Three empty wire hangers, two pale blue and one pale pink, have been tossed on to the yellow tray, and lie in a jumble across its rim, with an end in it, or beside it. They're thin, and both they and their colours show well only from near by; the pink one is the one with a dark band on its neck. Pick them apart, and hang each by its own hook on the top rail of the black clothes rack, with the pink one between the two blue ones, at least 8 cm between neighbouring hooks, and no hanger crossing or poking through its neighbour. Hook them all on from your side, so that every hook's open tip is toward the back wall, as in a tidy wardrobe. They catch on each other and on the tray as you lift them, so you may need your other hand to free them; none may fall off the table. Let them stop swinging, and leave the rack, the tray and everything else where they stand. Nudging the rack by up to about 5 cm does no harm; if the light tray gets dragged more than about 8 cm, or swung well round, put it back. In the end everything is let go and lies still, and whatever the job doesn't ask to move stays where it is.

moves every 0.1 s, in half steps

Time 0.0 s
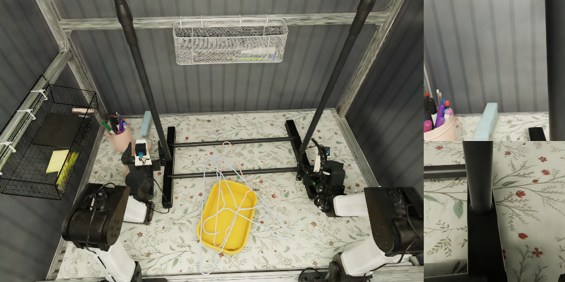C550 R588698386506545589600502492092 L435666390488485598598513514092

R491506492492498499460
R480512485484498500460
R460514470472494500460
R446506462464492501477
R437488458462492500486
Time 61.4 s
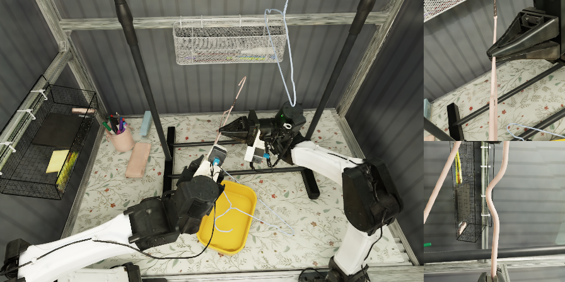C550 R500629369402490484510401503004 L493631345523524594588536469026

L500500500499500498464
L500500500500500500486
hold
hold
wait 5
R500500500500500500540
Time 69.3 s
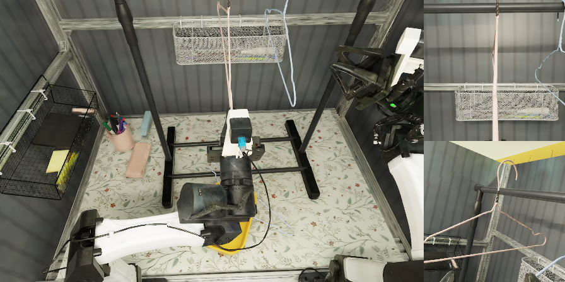C550 R554563357416461538547482586045 L505583342497466594600503504004

hold
L497500513
L496500527
L492500550500500497497
L497502567502502496497
L506506570503504497497
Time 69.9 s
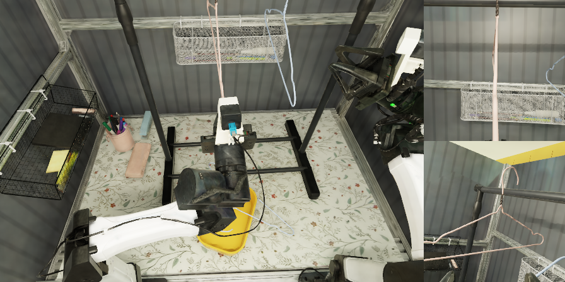C550 R554563357416461538547482586045 L501583350492468594600499508004

L514508568504508499497
L520522556504510502497
L524532542504512502497
L527532527503512503497
L528540518502510506497
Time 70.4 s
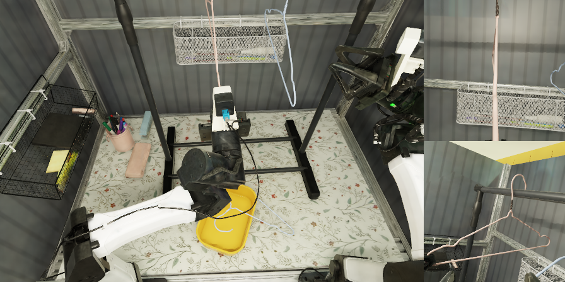C550 R554563357416461538547482586045 L500586359493467594600496506004

L524542514502508506497
L519542513502506506497
L514532511503504503497
L512524508
L511524507
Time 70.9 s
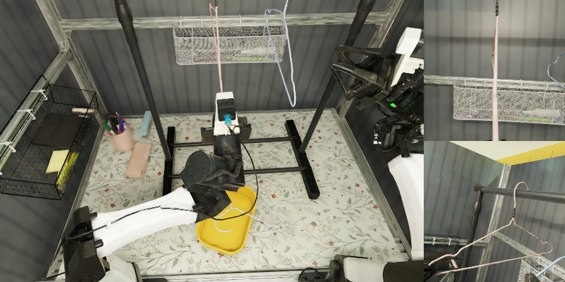C550 R554563357416461538547482586045 L501590360494467594600497505004

L513532507
L513534507
L512530508
L512524508
L512520508
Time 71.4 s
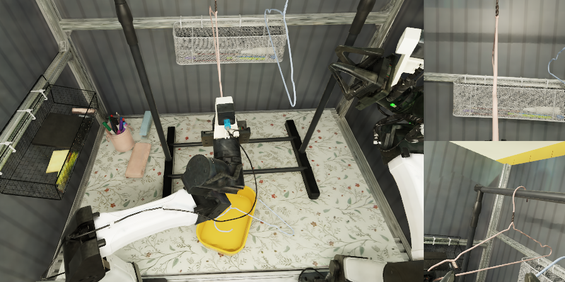C550 R554563357416461538547482586045 L501593360494467594600497505004

L513518507
L515518506501504504497
L513516507
L512512506
L508510504
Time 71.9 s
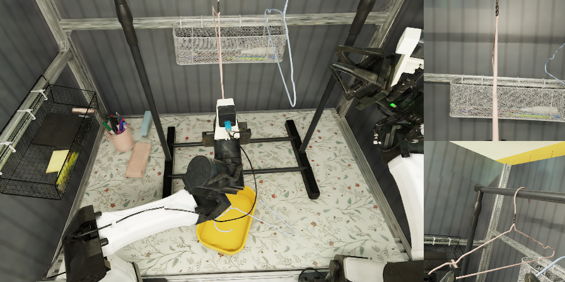C550 R554563357416461538547482586045 L502594361496466594600497504004

L507508502
L504506502
L501506502
L501506502
L501506502
L501504502
L501504502
L501504502
L501504502
L501504502
L501504502
L501504502
L501504502498498501540
L500504500498498501540
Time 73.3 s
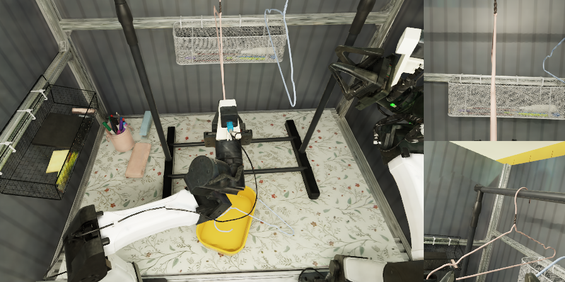C550 R554563357416461538547482586045 L504595361497467594600500503030

L499500498500498500529
L492492496502500496505
L491488495503500495500
L491488495503500495500
L491488495503500495500
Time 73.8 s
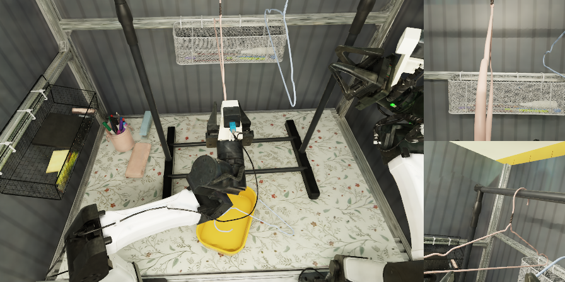C550 R554563357416461538547482586045 L504596361497467594600501504046

L491488495503500495500
L493490495
L495492497
L495494497
L496496498
